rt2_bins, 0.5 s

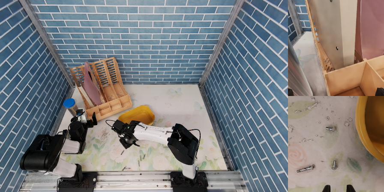R 195 36 71, 16 15 -98, 67 -74 0, 21. L 361 323 118, 97 12 -20, 12 -99 -3, 93. Camera -122 -51 901, 63 -1 -77, -1 -100 1

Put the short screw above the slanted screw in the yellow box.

0 125 130 112 128 127 124 196 128 128 128 128 128 128 1
